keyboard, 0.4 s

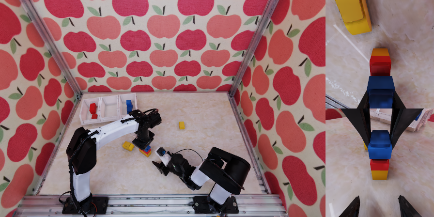R -37 831 342, -73 41 55, 60 0 80, 56. L -103 786 392, 0 100 -1, 61 1 80, 31. Camera 873, -1 77 64, 100 1 0

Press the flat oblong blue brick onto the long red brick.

R> x1 L> d1 f4 x16
